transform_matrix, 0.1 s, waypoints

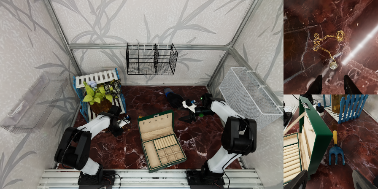R 327 -191 166, 11 89 -45, 99 -14 -2, 75. L 262 209 37, 12 -15 -98, -77 -63 0, 37. Camera -123 59 883, 65 0 -76, 0 -100 1
right matrix: 0.074 0.991 0.115 0.327 0.440 -0.136 0.888 -0.191 0.895 -0.015 -0.446 0.166; gripper: 0.075
left matrix: 0.622 -0.773 0.125 0.262 -0.758 -0.635 -0.150 0.209 0.195 -0.001 -0.981 0.037; gripper: 0.037

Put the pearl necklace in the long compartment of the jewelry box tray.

right matrix: 0.079 0.988 0.129 0.327 0.444 -0.151 0.883 -0.191 0.892 -0.012 -0.451 0.166; gripper: 0.074
left matrix: 0.622 -0.775 0.112 0.261 -0.762 -0.632 -0.144 0.210 0.182 0.005 -0.983 0.038; gripper: 0.036
